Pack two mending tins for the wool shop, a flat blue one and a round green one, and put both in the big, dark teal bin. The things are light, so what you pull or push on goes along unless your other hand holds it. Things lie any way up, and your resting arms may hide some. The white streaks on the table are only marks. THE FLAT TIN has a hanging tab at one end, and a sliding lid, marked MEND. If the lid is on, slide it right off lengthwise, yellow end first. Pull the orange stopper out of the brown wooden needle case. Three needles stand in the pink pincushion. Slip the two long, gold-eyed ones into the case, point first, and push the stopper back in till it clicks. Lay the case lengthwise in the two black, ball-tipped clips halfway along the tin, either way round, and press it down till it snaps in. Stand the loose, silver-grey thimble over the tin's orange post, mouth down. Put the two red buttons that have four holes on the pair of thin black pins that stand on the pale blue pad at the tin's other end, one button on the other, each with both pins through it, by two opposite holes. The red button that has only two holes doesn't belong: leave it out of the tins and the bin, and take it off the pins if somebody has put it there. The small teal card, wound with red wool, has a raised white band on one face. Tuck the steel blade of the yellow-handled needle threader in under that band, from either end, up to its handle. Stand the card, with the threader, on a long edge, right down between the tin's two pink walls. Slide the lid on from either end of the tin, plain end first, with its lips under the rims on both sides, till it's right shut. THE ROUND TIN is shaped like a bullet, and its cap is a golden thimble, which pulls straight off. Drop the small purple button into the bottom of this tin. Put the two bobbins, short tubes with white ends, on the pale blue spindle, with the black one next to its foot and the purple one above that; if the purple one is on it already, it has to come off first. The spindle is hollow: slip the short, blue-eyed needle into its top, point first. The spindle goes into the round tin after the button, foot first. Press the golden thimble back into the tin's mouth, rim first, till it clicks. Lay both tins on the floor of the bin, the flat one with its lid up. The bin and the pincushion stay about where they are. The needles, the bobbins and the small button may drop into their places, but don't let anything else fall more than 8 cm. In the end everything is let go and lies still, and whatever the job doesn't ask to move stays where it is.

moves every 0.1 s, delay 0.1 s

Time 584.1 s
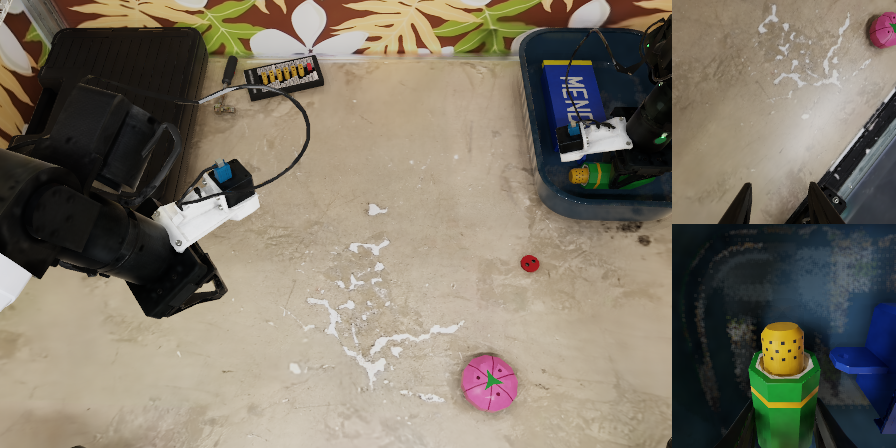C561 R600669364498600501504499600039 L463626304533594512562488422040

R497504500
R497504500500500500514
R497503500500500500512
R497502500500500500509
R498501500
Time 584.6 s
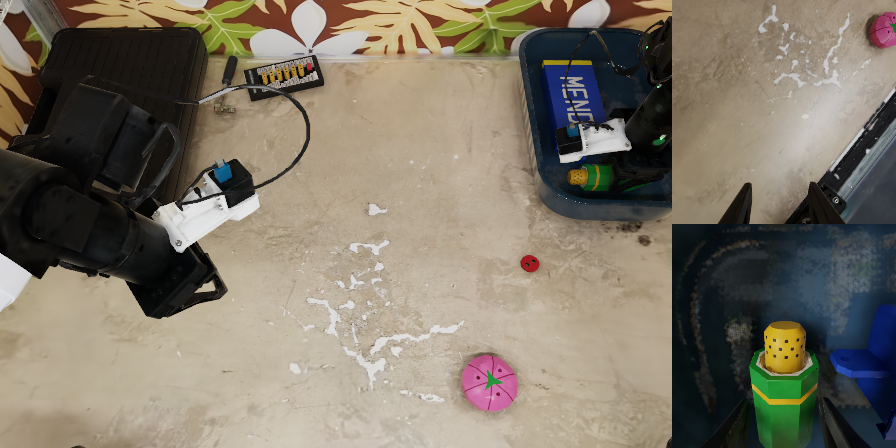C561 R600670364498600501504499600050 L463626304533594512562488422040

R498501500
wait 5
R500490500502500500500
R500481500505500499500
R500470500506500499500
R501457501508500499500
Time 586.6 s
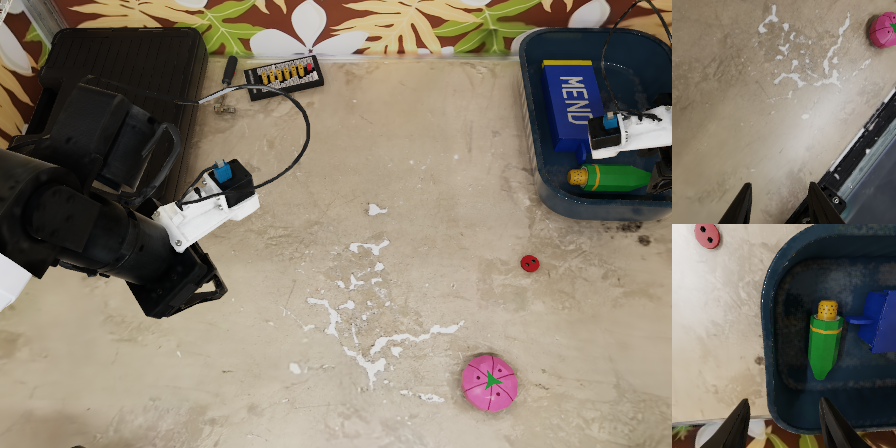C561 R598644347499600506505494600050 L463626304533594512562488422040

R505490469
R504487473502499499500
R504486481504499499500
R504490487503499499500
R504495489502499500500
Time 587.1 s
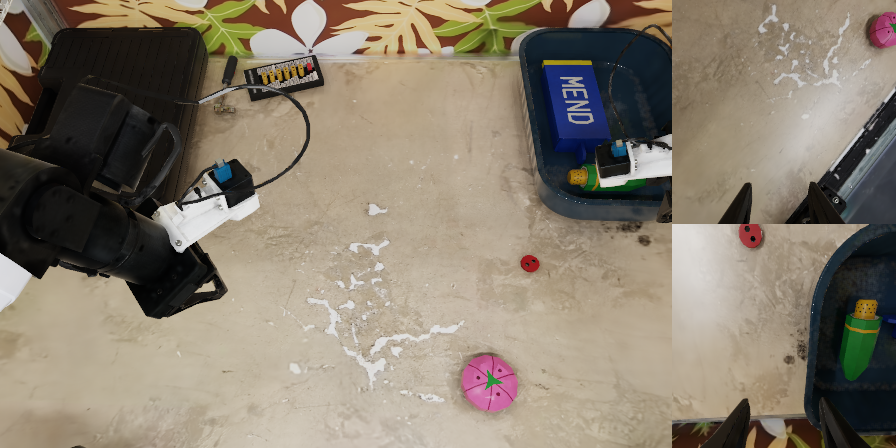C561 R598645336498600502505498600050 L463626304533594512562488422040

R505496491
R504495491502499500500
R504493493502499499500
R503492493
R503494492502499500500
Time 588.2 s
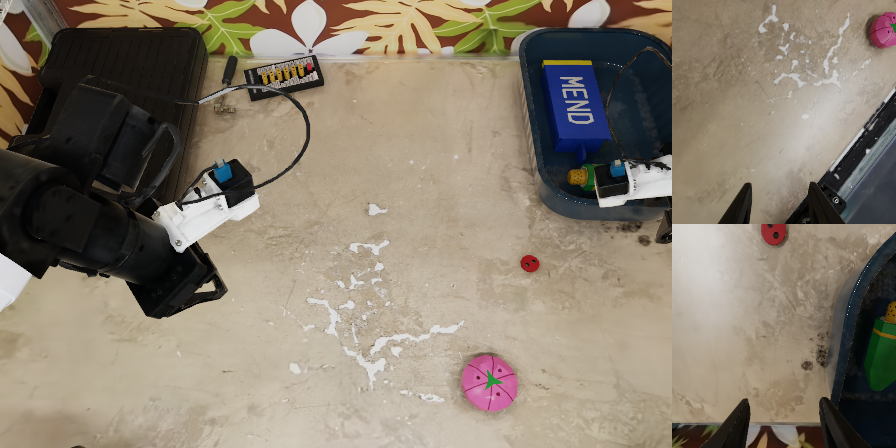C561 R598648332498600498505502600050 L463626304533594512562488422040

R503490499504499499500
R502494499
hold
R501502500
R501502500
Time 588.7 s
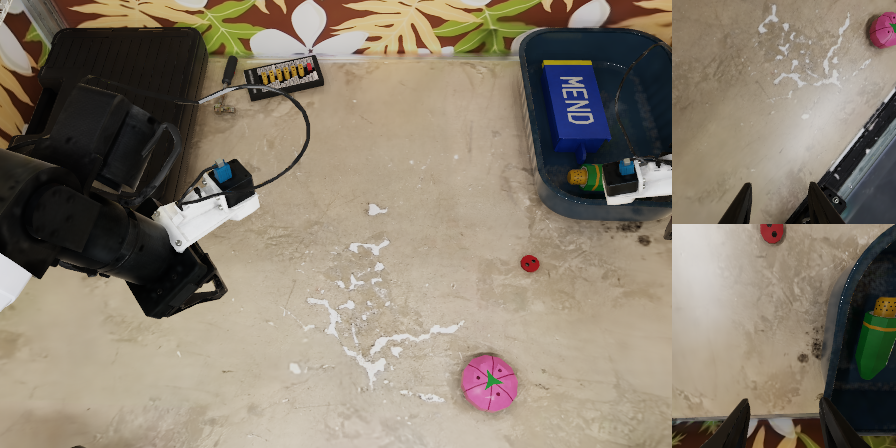C561 R599645332498600502504498600050 L463626304533594512562488422040

R501502500
R500502500
hold
hold
hold
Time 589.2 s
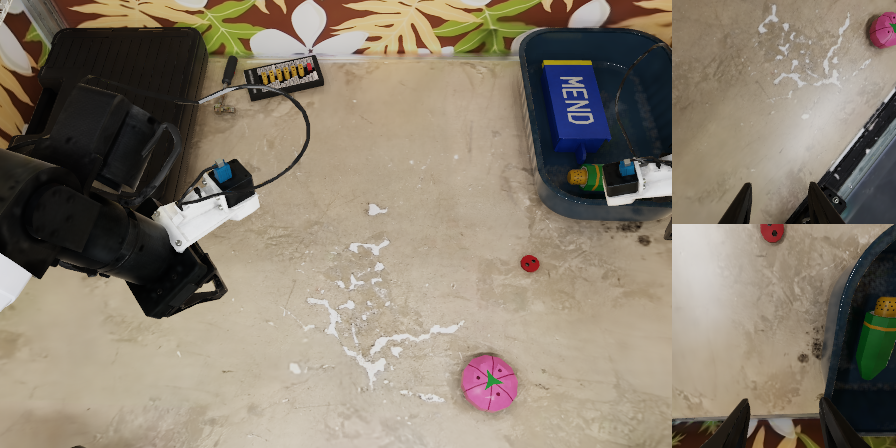C561 R599645332498600502504498600050 L463626304533594512562488422040

hold
hold
hold
hold
hold
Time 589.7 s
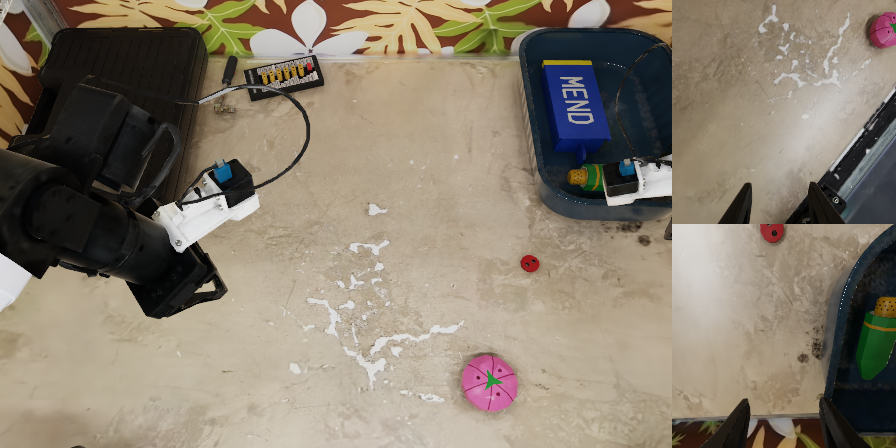C561 R599645332498600502504498600050 L463626304533594512562488422040

hold
hold
hold
hold
hold
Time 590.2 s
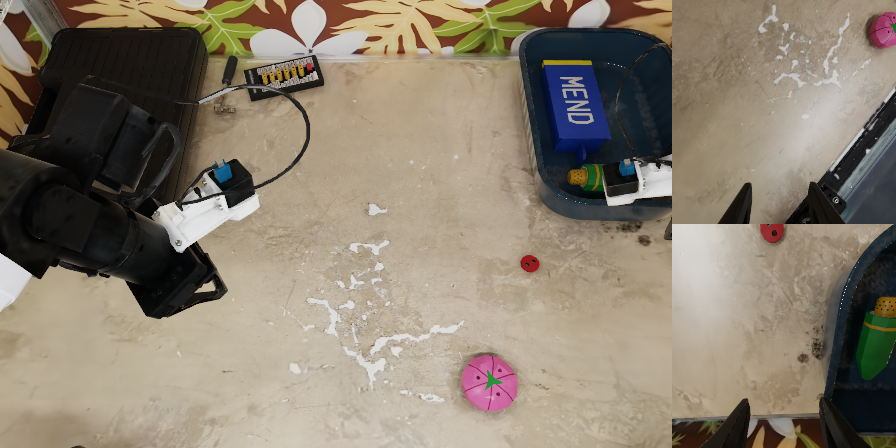C561 R599645332498600502504498600050 L463626304533594512562488422040

done
